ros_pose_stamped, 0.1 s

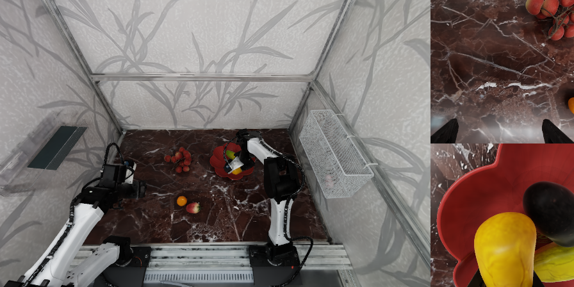R 406 -207 65, 10 5 -99, 86 50 11, 35. L 237 283 168, 56 0 -83, -1 -100 -1, 84. Camera -128 -59 888, 65 -1 -76, 0 -100 1
right_pose: {position: {x: 0.4059, y: -0.2070, z: 0.0655}, orientation: {x: 0.499, y: 0.865, z: 0.046, w: 0.033}}
right_gripper: {position: 0.0348}
left_pose: {position: {x: 0.2375, y: 0.2834, z: 0.1684}, orientation: {x: -0.956, y: 0.004, z: -0.294, w: 0.002}}
left_gripper: {position: 0.0840}

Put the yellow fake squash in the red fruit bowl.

right_pose: {position: {x: 0.4089, y: -0.2023, z: 0.0610}, orientation: {x: 0.488, y: 0.869, z: 0.070, w: 0.041}}
right_gripper: {position: 0.0300}
left_pose: {position: {x: 0.2375, y: 0.2835, z: 0.1683}, orientation: {x: -0.956, y: 0.004, z: -0.294, w: 0.002}}
left_gripper: {position: 0.0847}
